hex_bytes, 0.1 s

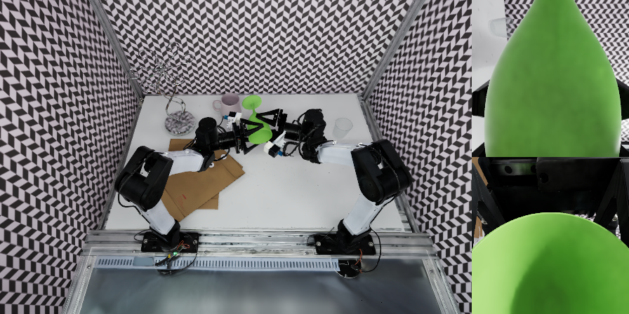R 67 664 552, -96 0 28, 0 -100 1, 86. L 65 666 513, 98 0 21, 0 -100 1, 82. Camera 895, -2 85 53, 100 2 0

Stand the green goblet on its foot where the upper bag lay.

7FF7FB805800800800167800800800800800800470
